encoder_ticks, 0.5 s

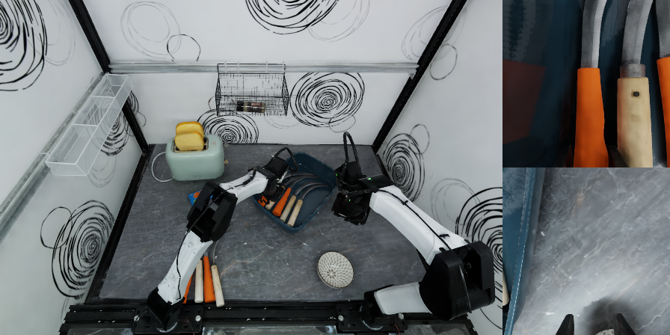R joints 14 81 64 -61 10 43, 276 -262 148, 24 -13 -96, -50 -87 -1, 31. L joints -39 139 111 -37 -9 2, 458 -30 24, 42 -15 -90, -59 -79 -14, 26. Camera -132 68 872, 65 -2 -76, -1 -100 1
2211,2966,2772,1356,2166,2541,31,1610,3635,3309,1631,1951,2068,26

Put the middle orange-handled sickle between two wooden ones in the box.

2211,2966,2772,1356,2166,2541,31,1597,3647,3236,1740,1961,2065,0
